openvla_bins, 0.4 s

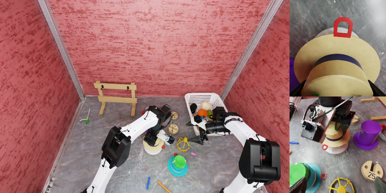R 247 197 807, -87 27 41, 11 -70 70, 90. L 51 251 863, -3 69 72, -48 63 -61, 76. Camera 888, 2 -69 -72

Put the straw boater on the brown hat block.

128 128 128 128 128 128 255 128 128 127 128 88 86 180
